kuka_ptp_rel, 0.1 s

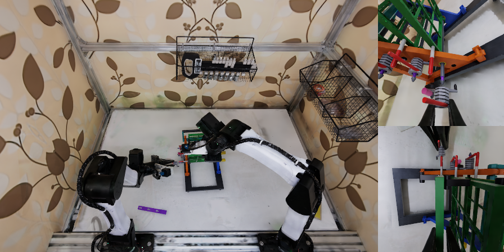R joints 46 105 101 -64 1 -50, 294 1 198, 26 27 -93, 96 6 28, 12. L joints -3 103 28 36 55 83, 325 149 61, 41 -85 -34, -70 -5 -71, 16. Camera -130 63 898, 63 0 -77, 0 -100 0

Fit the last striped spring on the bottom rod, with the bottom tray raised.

R: GRIP(11.0)
L: PTP_REL {A1 -0.12, A2 0.08, A3 -0.10, A4 0.32, A5 -0.10, A6 -0.14}
L: GRIP(0.0)
